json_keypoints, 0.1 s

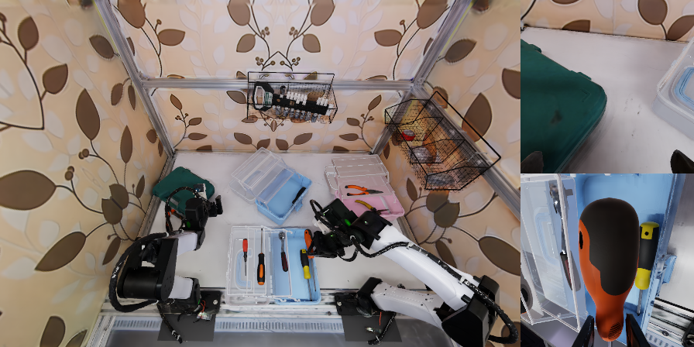R 129 -115 148, -3 47 -88, 3 -88 -47, 20. L 374 292 95, 91 -1 -41, 3 -100 9, 93. Camera -130 60 882, 64 1 -77, 1 -100 0
{"right": {"points": [132.7, -171.2, 254.3, 128.0, -97.1, 157.9, 129.1, -132.7, 139.0]}, "left": {"points": [264.2, 292.7, 144.1, 375.6, 235.6, 100.4, 371.8, 348.0, 89.8]}}

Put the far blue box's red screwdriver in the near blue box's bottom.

{"right": {"points": [136.4, -153.6, 221.7, 134.5, -89.2, 120.0, 134.7, -106.9, 110.7]}, "left": {"points": [264.2, 292.8, 144.1, 375.7, 235.7, 100.5, 371.9, 348.1, 90.0]}}
